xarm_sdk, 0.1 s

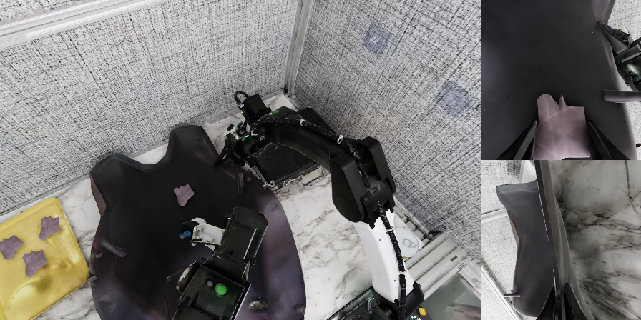R 515 -142 111, 18 80 -57, -39 -47 -79, 8. L 316 -98 172, 54 -43 -72, 52 -51 69, 51. Camera 152 -2 752, 46 -27 -85, -51 -86 -1
right.set_servo_cartesian([514.8, -141.5, 110.9, -125.6, 13.0, -21.9])
right.set_gripper_position(73)
left.set_servo_cartesian([315.9, -98.2, 172.2, 136.4, -3.0, 48.5])
left.set_gripper_position(472)

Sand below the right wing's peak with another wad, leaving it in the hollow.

right.set_servo_cartesian([514.9, -141.4, 110.8, -125.6, 13.0, -21.9])
right.set_gripper_position(12)
left.set_servo_cartesian([308.2, -125.4, 206.7, 135.4, -4.3, 45.5])
left.set_gripper_position(104)
